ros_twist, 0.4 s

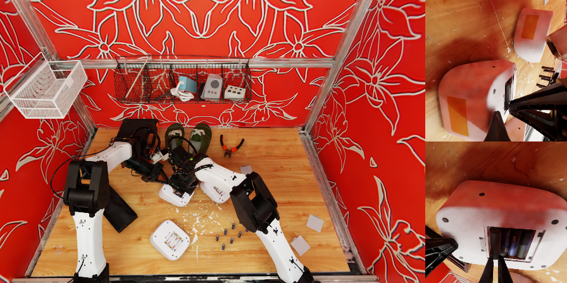R 349 100 57, 5 44 -90, -39 -82 -42, 4. L 386 144 67, -14 -70 -70, -30 -64 71, 0. Camera -110 -45 873, 67 0 -75, 0 -100 0

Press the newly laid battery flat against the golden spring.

right_twist: {linear: {x: -0.011, y: -0.014, z: -0.077}, angular: {x: -0.15, y: 0.08, z: 0.00}}
right_gripper: {position: 0.005}
left_twist: {linear: {x: 0.000, y: 0.000, z: 0.000}, angular: {x: 0.00, y: 0.00, z: 0.00}}
left_gripper: {position: 0.000}
